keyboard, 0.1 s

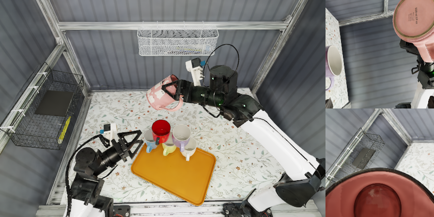R 29 441 444, -85 23 48, 49 69 54, 87. L -93 570 318, 80 -6 60, 6 -98 -17, 97. Camera 882, -1 78 63, 100 1 0

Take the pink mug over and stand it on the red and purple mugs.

R> f4 s1 i1 l4 x41 L> r1 s2
